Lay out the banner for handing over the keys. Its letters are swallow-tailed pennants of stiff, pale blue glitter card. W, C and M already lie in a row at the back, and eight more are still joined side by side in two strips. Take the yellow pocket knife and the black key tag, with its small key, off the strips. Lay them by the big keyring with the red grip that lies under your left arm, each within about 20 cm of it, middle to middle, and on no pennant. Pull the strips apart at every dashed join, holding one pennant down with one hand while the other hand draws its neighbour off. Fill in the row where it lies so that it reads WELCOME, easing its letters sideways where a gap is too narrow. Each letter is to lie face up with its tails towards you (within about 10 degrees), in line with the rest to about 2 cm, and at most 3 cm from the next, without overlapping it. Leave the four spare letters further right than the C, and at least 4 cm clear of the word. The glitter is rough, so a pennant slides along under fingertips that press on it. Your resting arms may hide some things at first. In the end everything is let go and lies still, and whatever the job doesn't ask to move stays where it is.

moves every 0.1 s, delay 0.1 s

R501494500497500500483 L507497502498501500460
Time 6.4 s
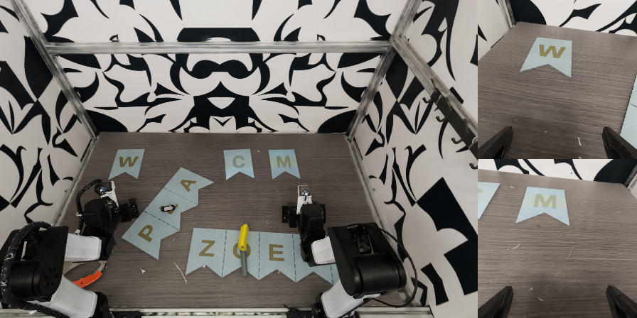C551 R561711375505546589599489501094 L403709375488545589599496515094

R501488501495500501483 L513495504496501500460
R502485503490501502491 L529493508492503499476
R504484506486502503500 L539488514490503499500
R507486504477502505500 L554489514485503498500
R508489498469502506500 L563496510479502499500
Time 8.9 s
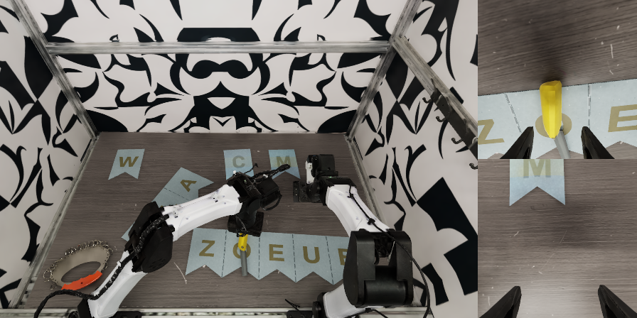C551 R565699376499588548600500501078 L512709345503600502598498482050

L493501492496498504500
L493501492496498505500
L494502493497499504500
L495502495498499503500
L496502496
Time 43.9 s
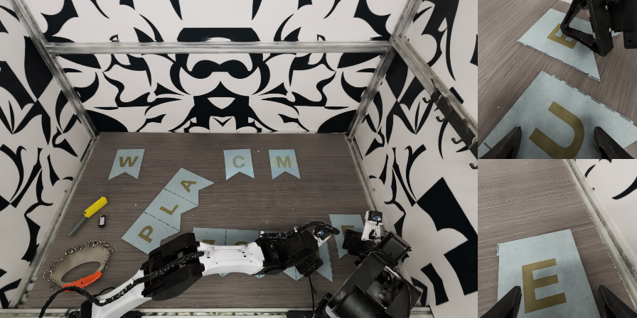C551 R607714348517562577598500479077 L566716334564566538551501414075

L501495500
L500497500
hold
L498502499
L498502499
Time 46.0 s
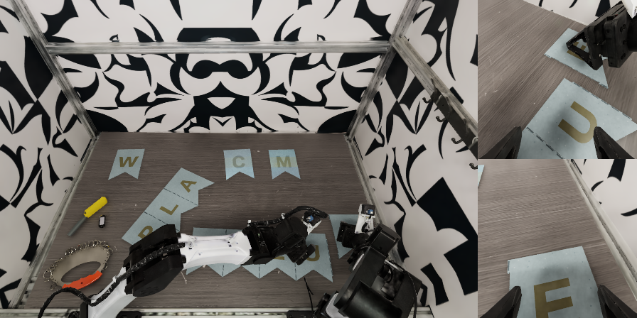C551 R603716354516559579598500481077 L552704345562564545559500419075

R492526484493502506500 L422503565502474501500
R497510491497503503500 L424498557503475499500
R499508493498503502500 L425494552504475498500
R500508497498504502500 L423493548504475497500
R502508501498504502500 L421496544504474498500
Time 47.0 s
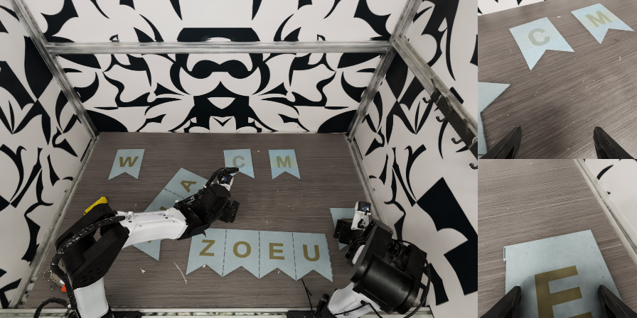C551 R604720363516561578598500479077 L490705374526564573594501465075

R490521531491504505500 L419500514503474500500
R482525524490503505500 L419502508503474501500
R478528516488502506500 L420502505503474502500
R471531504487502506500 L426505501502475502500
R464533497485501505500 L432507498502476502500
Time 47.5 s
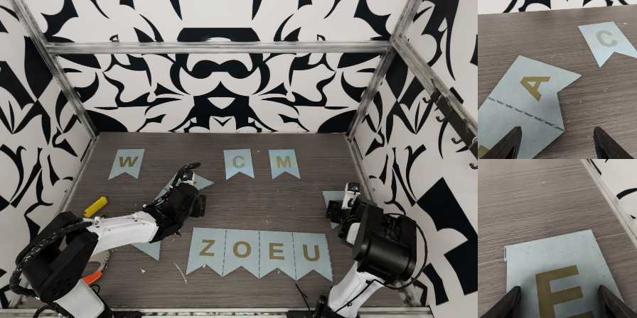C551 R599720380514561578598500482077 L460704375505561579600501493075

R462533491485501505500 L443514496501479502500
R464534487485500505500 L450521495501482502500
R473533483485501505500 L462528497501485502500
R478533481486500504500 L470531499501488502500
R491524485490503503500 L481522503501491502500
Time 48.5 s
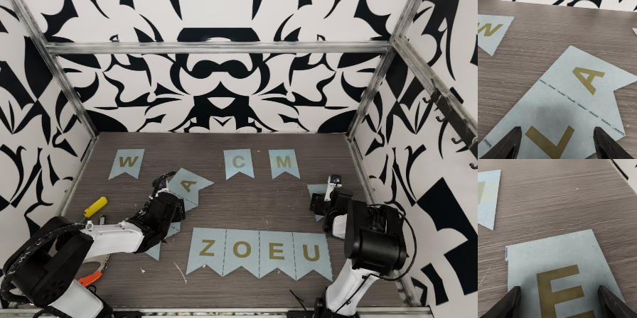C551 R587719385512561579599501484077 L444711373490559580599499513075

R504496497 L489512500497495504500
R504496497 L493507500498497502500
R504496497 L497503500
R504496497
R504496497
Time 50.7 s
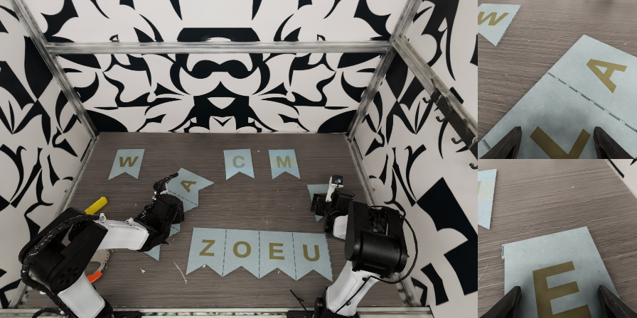C551 R588720384514562578598501482077 L442719374484561578599504517075

R498524488491502502500 L500521487495503501500
R499525490490503502500 L500530477488507503500
R499526493489504502500 L501541468482512504500
R499528500489505502500 L502553457475519505500
R498529505488504502500 L502564446469526507500
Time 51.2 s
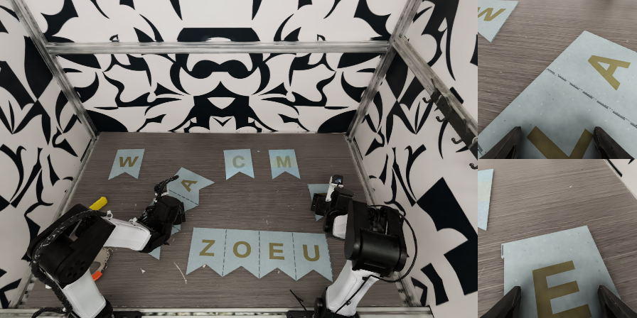C551 R589720385516562577598500479077 L442720375487560579599501516075

R494531513487502503500 L504565445468533508500
R492532516486501503500 L505565443468538507500
R490534521486500503500 L504567439466542506500
R489535522486499502500 L502570435465543506500
R490536522486499502500 L502571433464542505500
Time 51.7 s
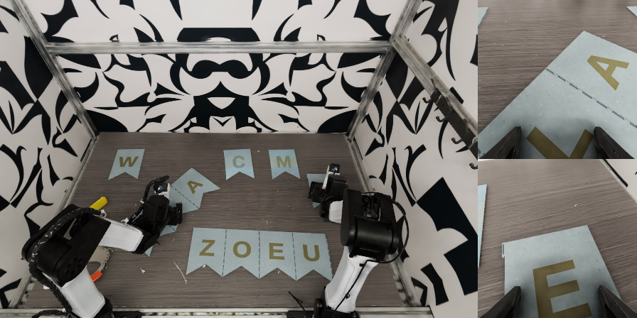C551 R588720400517562577597500478077 L443720377510560580599500488075

R490537522485499502500 L502573430463541504500
R490538521485499502500 L501573428463539504500
R490539521485499502500 L500572427463538503500
R490540520485499502500 L500571427463536502500
R490540519485499502500 L500568428464535502500
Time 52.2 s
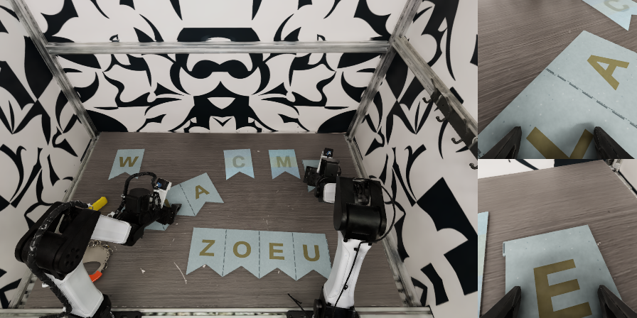C551 R586720417517562577598500479077 L444720379538560570588500452075

R491540514486499502500 L500566431465533501500
R491540510486499501500 L499563434466532501500
R492540503487499501500 L498561438467528502500
R492539500487498502500 L497559441468524503500
R495531497490499501500 L495557445470517504500
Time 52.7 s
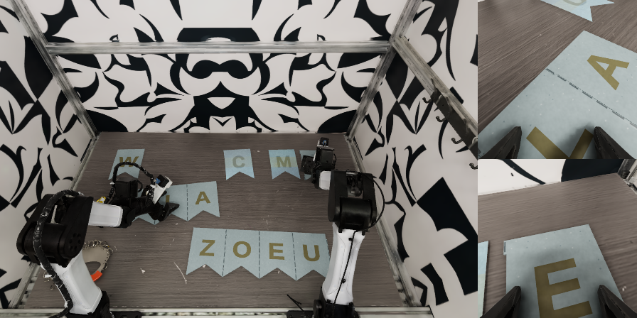C551 R585720428516562577598500479077 L444720382560560553566500425075

R498523497493500501500 L493556449471511505500
R499512501497500500500 L494542464480504504500
R499501507501500500500 L496526479488499502500
R500494506 L500512488495500499500
R501487505 L504498497501502497500
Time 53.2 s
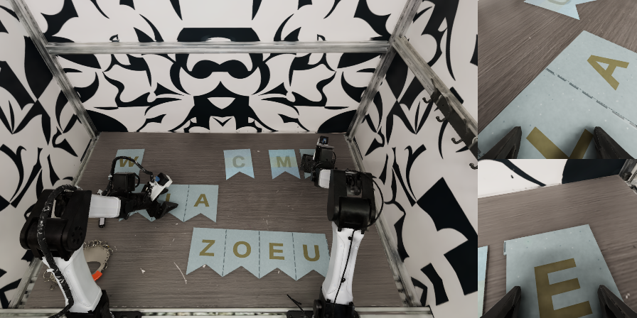C551 R585719429516562577598500479077 L444720382564560548559500420075

R500485504 L501489496500500499500
R499482504 L499480495499499501500
R498480505 L495470496499496501500
R498479505 L492460498500493501500
R498479506 L483464501500486500500
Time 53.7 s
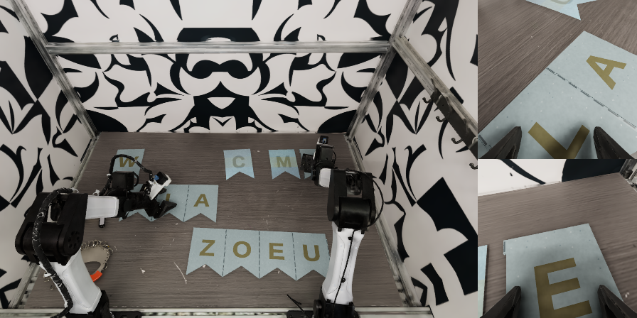C551 R585720429516563576598500479077 L442715382561562549562500422075

R498479506503499499500 L476473502499480500500
R498479507503499499500 L464486501497472500500
R498479507503499499500 L456496497496465500500
R499479507504499499500 L454499496497463500500
R499481506504499499500 L456495500499463501500
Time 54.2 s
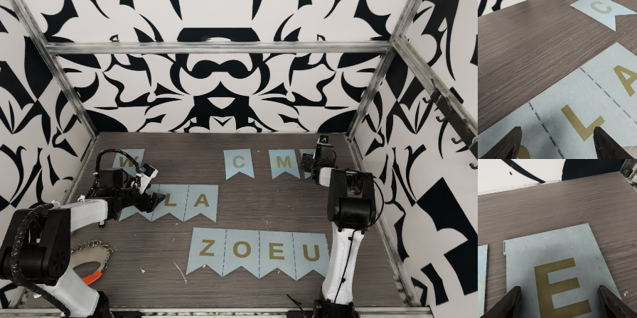C551 R585718429516564575598500479077 L429710382539567563585499448075

R500486505503499499500 L462495503502468501500
R499494503 L466498504503472500500
L474508502504479500500
R499503499 L481514501504485500500
R500503499 L490510502504491500500
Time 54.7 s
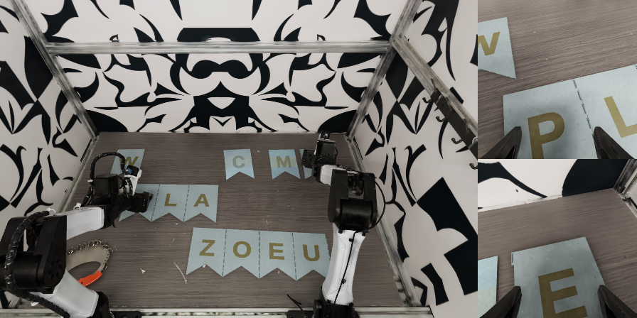C551 R586714431517561577598500479077 L417713382515569571598501478075

R500503499 L495505502504495499500
R500503499 L498497503505498499500
R499503499 L500495503505499499500
R499503499 L501497500504500499500
R500503499 L502499499503500499500
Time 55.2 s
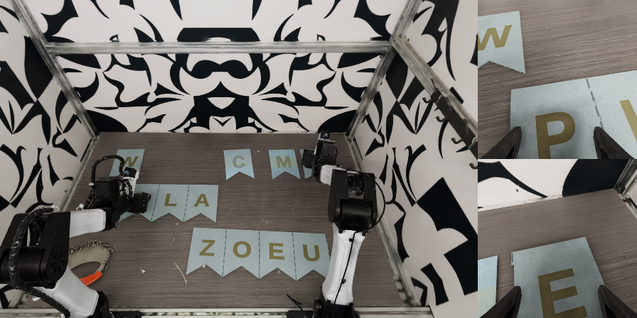C551 R586714431517561577598500479077 L415715383512568573598501483075

R500503499 L502499499
R500503499 L502497501
R500503499 L502496502
R500503499 L502498501
R500502499 L502499500
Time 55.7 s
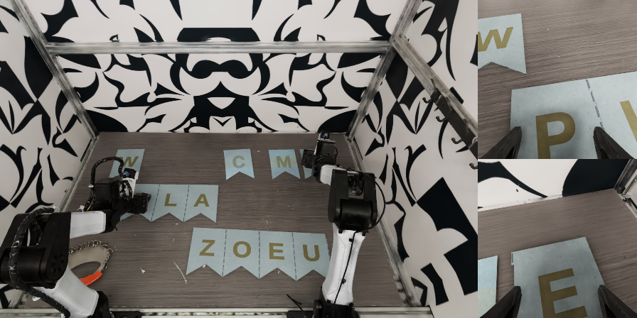C551 R586714431517561577598500479077 L415715383512566574599501483075

R500502499 L502499499
R500503499 L502500499
R500502499
R500503499
R492491501500499500500 L501503499
R486480502500497500500 L501506499
R470469504499495500500 L501505500
R456458508500492500500 L501504501
R439459511502489500500 L500504501
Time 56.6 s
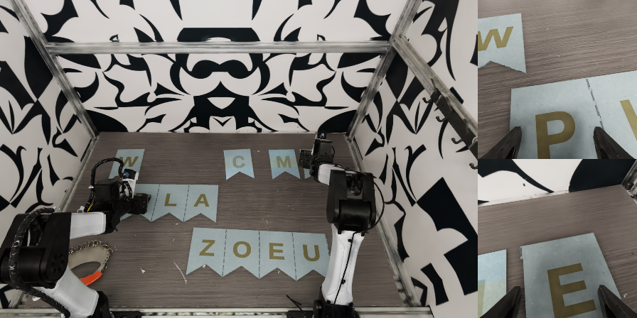C551 R578711430513564576599500484077 L415715382512566574599501483076

R427469510502488501500 L501504500
R422484504500487501500 L501505500
R422492500498487500500 L501505500
R424493497498488500500 L500505500
R426494496499489501500 L500503500
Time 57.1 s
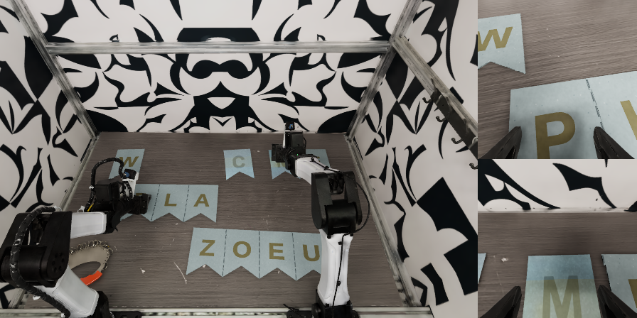C551 R545704432495562578600500506077 L415716382512566574599501483076

R426497492499490500500
R426500489498490500500
R426503485497490500500
R427505483497489500500
R429510478496490499500
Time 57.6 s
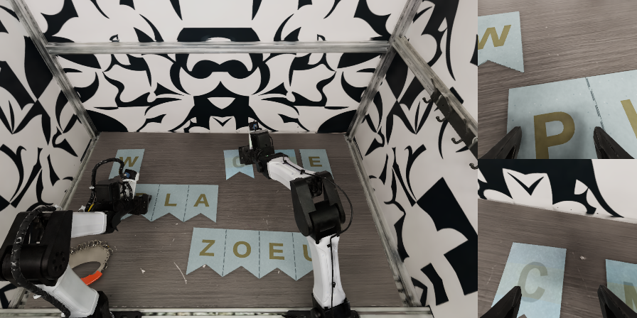C551 R511700426479561576597500526077 L415716382512566574598501483076

R430514475496490499500
R430514471496490498500
R431512469496489498500
R433510466496489498500
R434510463497490499500
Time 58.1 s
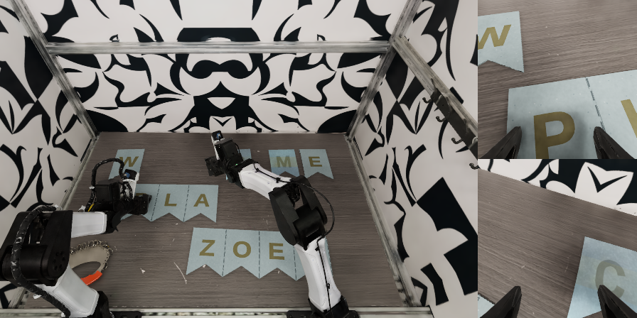C551 R480701412465563569589500545077 L415716382512566574598501483076

R436511459497490498500
R437512456496490498500
R443517457496491498500
R449522459497492498500
R461530466497494497500
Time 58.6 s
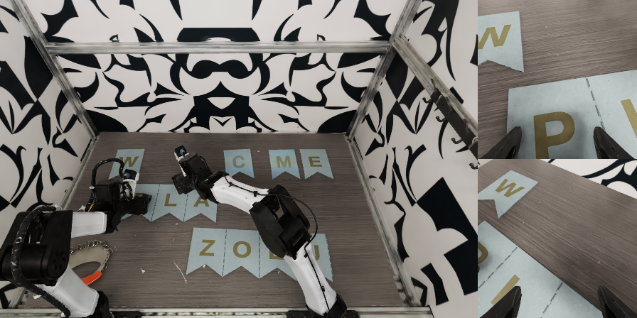C551 R453701391452564561579500562077 L415716382512566574598501483076

R469535472498495497500
R478535483499498498500
R484533491500499500500
R493526499
R499520503
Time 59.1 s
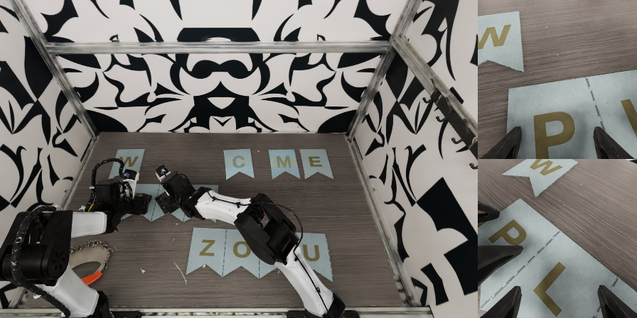C551 R443711381449566555573500568077 L415716382512566574598501483076

R500515504
R500513504
R501513503499503499500
R501514503499503499500
R501513502
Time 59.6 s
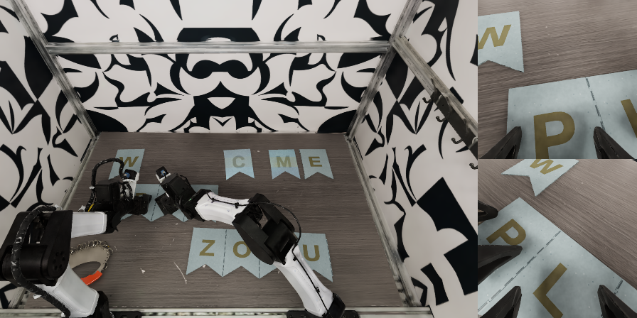C551 R443713382450566556574500567077 L415716382512566574598501483076

R501507502
R499500502
R499495502
R498495501
R498496501
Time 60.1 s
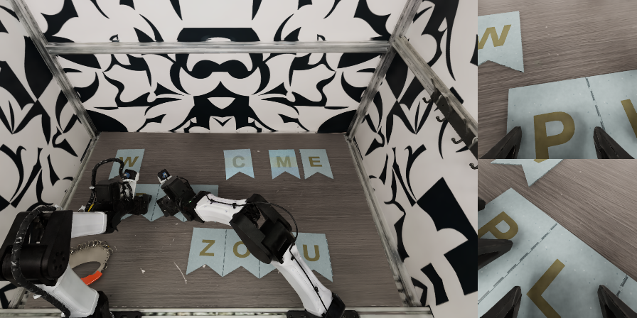C551 R444715382451567556575500566077 L415716382512566574598501483076

R498496501
R499496501
R499496501
R499497501
R499497500
R499498500
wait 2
R501510500 L500510499
R502521500499499499500 L500520498499500500500
R506531496496499497500 L500525493496500500500
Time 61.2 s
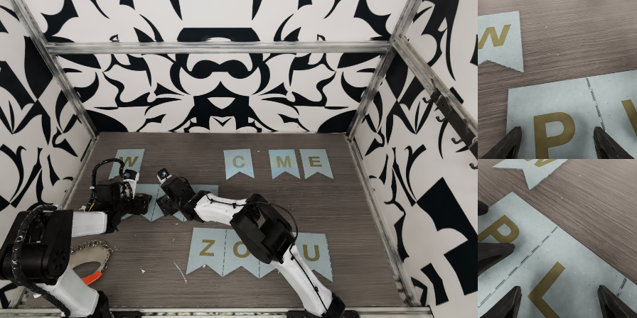C551 R443714383450565557575500566077 L415718383512566574598501483076

R511543490492499494500 L500525486493500500500
R532564484487501485500 L499533471486499501500
R551581479483503478500 L498549456477499501500
R550570483487502482500 L498554450474499501500
R552568484491501484500 L498559444471498501500
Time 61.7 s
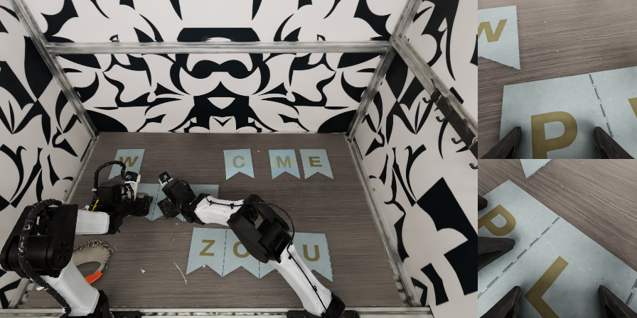C551 R444720382450566556575500566077 L416720383513566574598501482076

R560570481489502483500 L498559444471498501500
R568570479487502481500 L498558444471499501500
R567562482487503482500 L498557445471499501500
R560553484487502484500 L498557445471499501500
R554554481486502483500 L498557445471499501500
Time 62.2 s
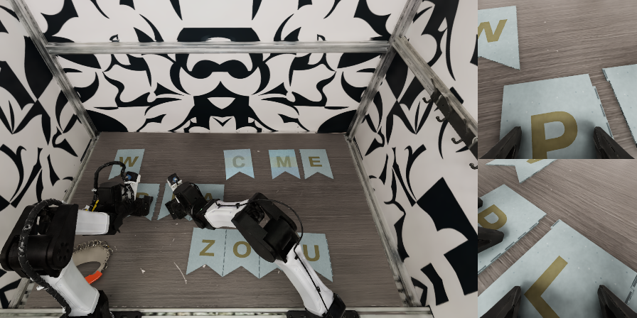C551 R452719383448560561576501565077 L416720383513565575598500482076

R552557477485501481500 L498557445471499501500
R530536483490499488500 L498557445471499501500
R510515489496497496500 L498557445471499501500
R504504493499497498500 L498540463481499501500
R501493498501498501500 L499522482491500501500
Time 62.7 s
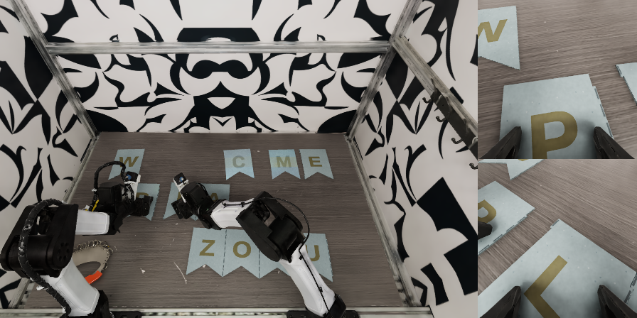C551 R455719383448560561576500565077 L416720383513565575598500482076

R502485496501499500500 L499511491496500501500
R502476494499499499500 L500498501502500501500
R508466494499504498500 L499488499500500501500
R514455496499508499500 L499479496
R527451500499518499500 L505469497499503501500
R539455500498526499500 L511461500500506501500
R552476499496535498500 L524468503499513501500
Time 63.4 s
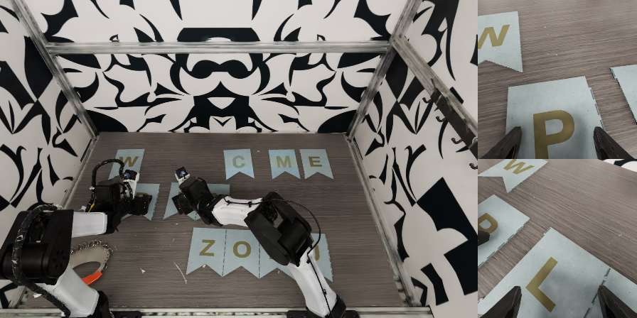C551 R460707383457561566584500555077 L416713384513564575598501482076

R561495498495541497500 L537480500497520501500
R561515496494540496500 L554493496496529501500
R559527493494537496500 L564499493496535501500
R548531491495529496500 L567503492496536501500
R539534490496522496500 L565505489496536501500
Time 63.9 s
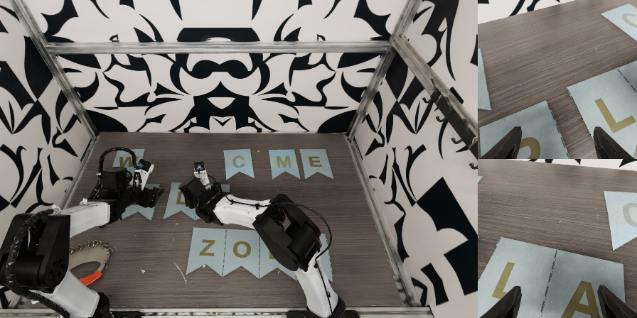C551 R476707385487563576599503514077 L435707386536565567587502451076

R528529491496514495500 L555513487497531501500
R521526491496509494500 L546519487497527500500
R516522491496505494500 L533526487497520500500
R514519491496503493500 L524527490498515500500
R513518491496502493500 L515514494501510499500
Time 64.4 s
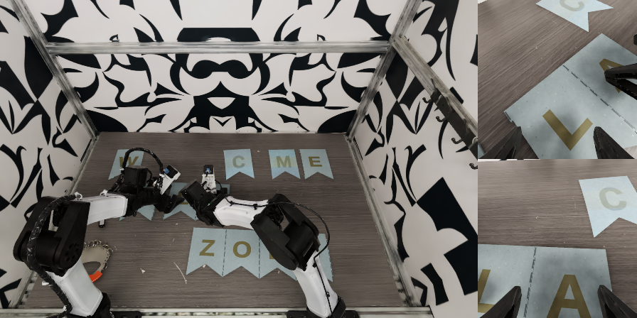C551 R480710384494564577600505503077 L451716383554568550569499427076

R513518491496502493500 L510503498502506499500
R512517492497501494500 L507497499503504499500
R509513494498501495500 L506497498502504499500
R505506497499500497500 L505498497501503499500
L505499497500503499500
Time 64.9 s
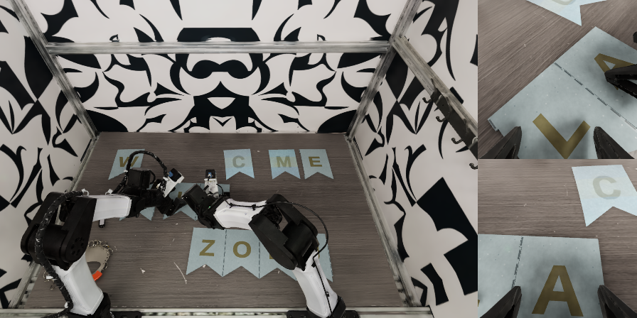C551 R483715382500566575600498502077 L452717383556567549566500425076

R499497501 L504499497
R499497501 L503499498
R499497501 L501500498
R499498501
R499498501
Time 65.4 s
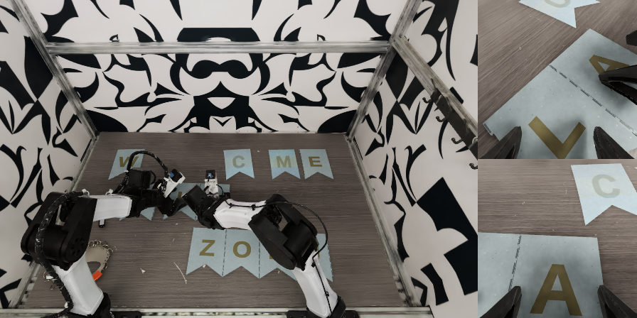C551 R483715382500566575600498502077 L453716382557566548564500424076

R499498501
R499498501
R499498501
R499498501
R500510501500500500500 L497511500
R500522501499500499500 L495522500498498501500
R502528497497499499500 L493527496496498502500
R504532493494499498500 L492528491493497503500
R520537487491500492500 L488533481488496505500
R535545483487501485500 L483547469481495508500
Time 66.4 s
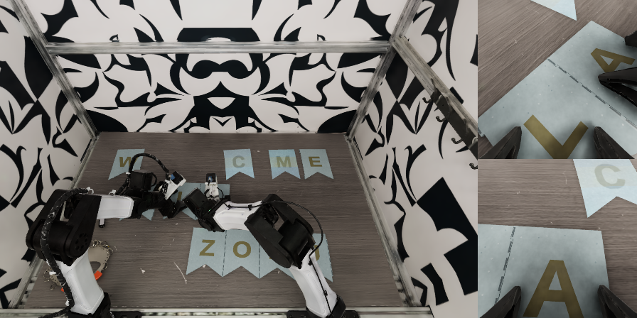C551 R484719382501567574600497502077 L453720382557567547564500423076

R537544484491501486500 L481552464479495509500
R540542485494501486500 L480556459476494510500
R546543483493500485500 L480556459476494510500
R553544480490500483500 L480555459476494510500
R552537483490500487500 L480554460476494510500
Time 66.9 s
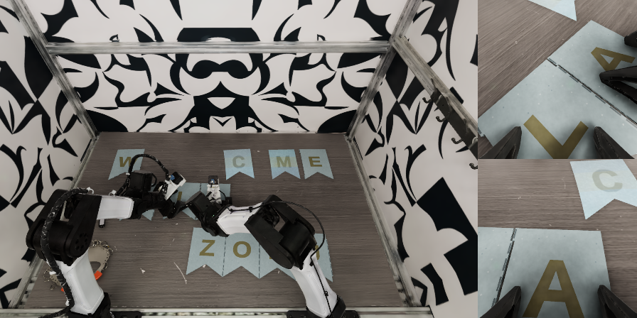C551 R486719382498561579600500502077 L453720382558566548564500423076

R545530487490499490500 L481554460476494510500
R548531485489498490500 L481554459476494509500
R550531482487497490500 L481554459475495509500
R557531480487497490500 L479546474481492508500
R561531479487498490500 L478538488487490507500
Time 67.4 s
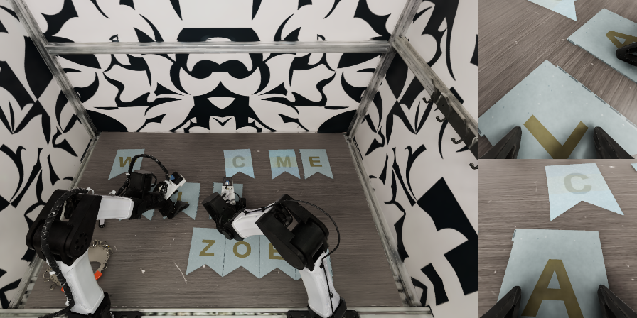C551 R500719382500560580600500499077 L453720382558566548564500423076

R562530478487497491500 L484528498493491501500
R562530478487497491500 L490518506498492496500
R561530478487497491500 L488525507494490498500
R559529477487497492500 L485532507490489502500
R557529477487496493500 L485534513488489504500
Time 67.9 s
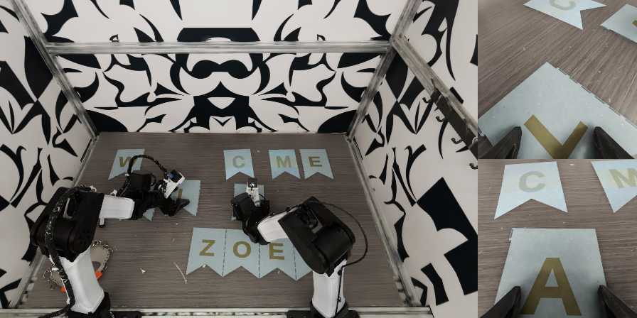C551 R521719380503560580600500497077 L454720387559561552566500425076

R556529477486496493500 L485536519486490505500
R555529477486496494500 L485537522485491505500
R554529477486496494500 L484538523484491506500
R553529476486496495500 L484539522484491506500
R551529476486496496500 L484540521483491506500
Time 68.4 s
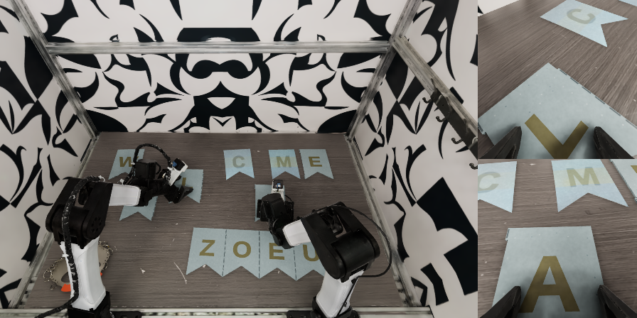C551 R542719379505561579600500494077 L455720402559560554568500427076

R549530476486495497500 L484542520483491506500
R548530475486495498500 L483543520483491506500
R546529475486495499500 L483544520483492506500
R544530475486496500500 L483545519483492506500
R543530476486496501500 L482545516484492506500
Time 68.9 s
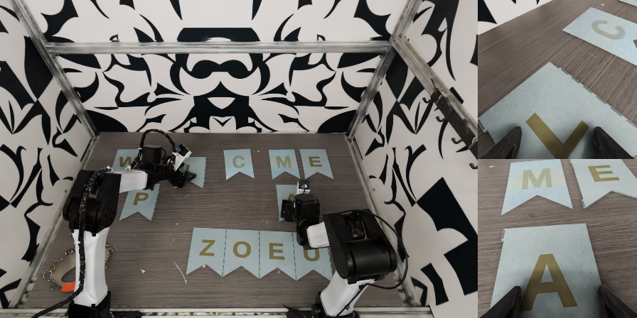C551 R564720379506561579600500492077 L456720418557560555569500428076

R542530476486497501500 L482545512484492506500
R539531476485498502500 L482545506485492506500
R534532476485498503500 L482544502486492506500
R528531478486498504500 L487535496489495504500
R524531479486499504500 L492526494491497502500
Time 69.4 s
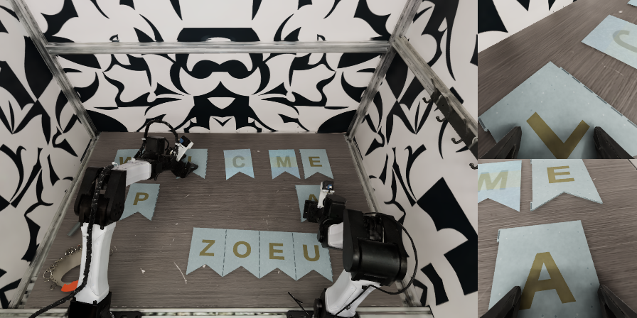C551 R583720379509561579599500488077 L456720427557560556570500428076

R516531479486500504500 L493516498495497502500
R511531479486500504500 L494506504499497501500
R501521487491498504500 L499498502499499501500
R493513495495495503500 L503490499499500501500
R493506500498496502500 L502487499
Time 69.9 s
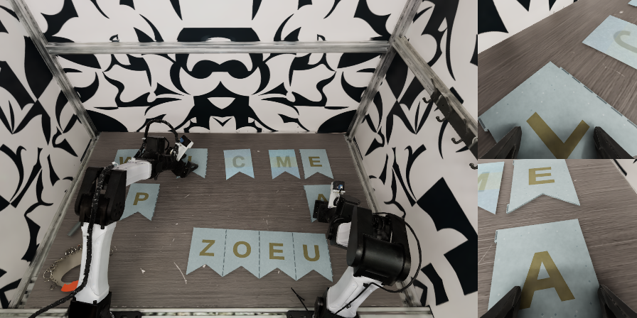C551 R588720379509561579599500488077 L456720426557561555570500428076

R496499505501497501500 L500484500
R496497503 L500484501
R496494502 L500483501
R496494502 L500483501
R496495502 L500483502
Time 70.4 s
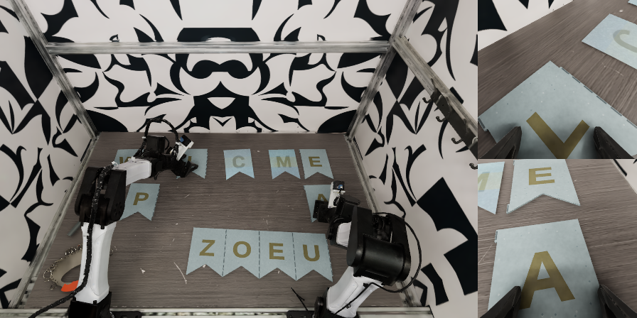C551 R588720379509561579599500488077 L456720426557562554570499428076

R496495503 L500483502
R496495503 L500483502
R496495503 L500483503
R496495503 L499485504503499500500
R497495503 L499489505503499500500
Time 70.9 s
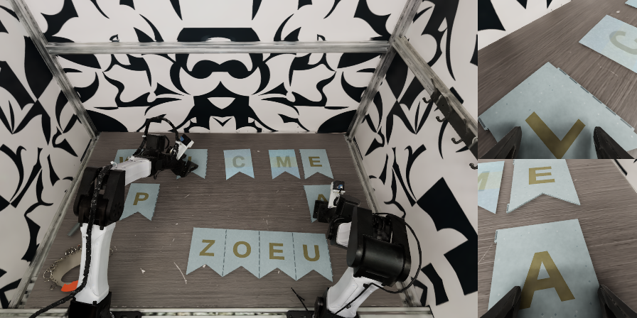C551 R588720378509562578599500488077 L457717426557562554570498428076

R497495503 L498495504
R497495503 L498500503
R498495503 L498502502
R499495503 L499502501
R500496503 L499502501
